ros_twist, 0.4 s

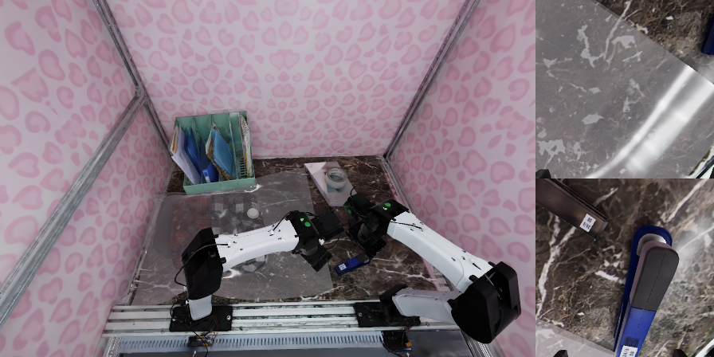R 187 -240 122, 7 -10 -99, -84 -54 -1, 59. L 170 -57 139, 20 -19 -96, -78 -62 -3, 88. Camera -123 79 873, 64 0 -77, -2 -100 -1

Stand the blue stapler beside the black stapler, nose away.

right_twist: {linear: {x: -0.027, y: 0.030, z: -0.004}, angular: {x: -0.01, y: 0.00, z: -0.14}}
right_gripper: {position: 0.060}
left_twist: {linear: {x: 0.017, y: 0.064, z: 0.018}, angular: {x: -0.02, y: 0.03, z: 0.18}}
left_gripper: {position: 0.094}
